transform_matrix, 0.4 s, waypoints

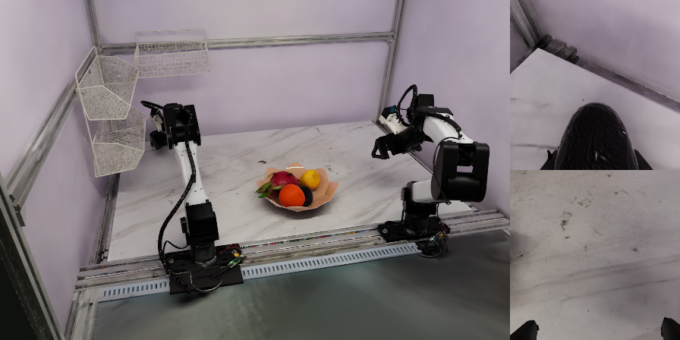R 216 -304 150, 68 18 -71, 26 -97 1, 90. L 663 422 31, 69 42 -59, 50 -87 -4, 46. Camera -787 325 742, 84 -17 -51, -20 -98 0
right matrix: 0.685 0.259 0.681 0.216 0.188 -0.966 0.179 -0.304 0.704 0.005 -0.710 0.150; gripper: 0.090
left matrix: 0.526 0.497 0.691 0.663 0.265 -0.867 0.421 0.422 0.808 -0.038 -0.588 0.031; gripper: 0.046

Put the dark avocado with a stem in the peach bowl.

right matrix: 0.680 0.263 0.684 0.216 0.190 -0.965 0.182 -0.304 0.708 0.006 -0.706 0.150; gripper: 0.091
left matrix: 0.480 0.517 0.709 0.664 0.269 -0.856 0.441 0.426 0.835 -0.021 -0.550 0.061; gripper: 0.039
